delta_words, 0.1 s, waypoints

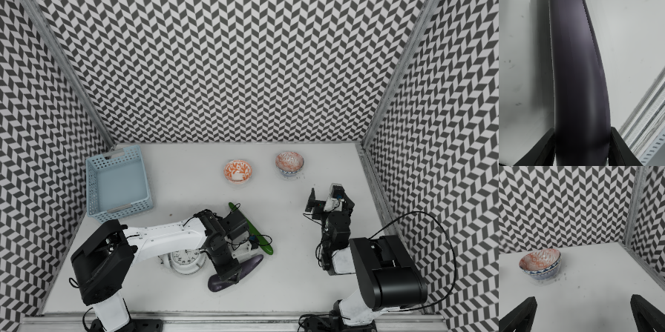R 258 753 492, 13 11 99, 99 2 -14, 95. L -60 848 259, 22 95 -21, 46 -29 -84, 46. Camera 895, 0 78 63, 100 1 0

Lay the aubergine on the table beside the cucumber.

R right 0 L right 4 down 18 ccw 1 tipright 2 close 45
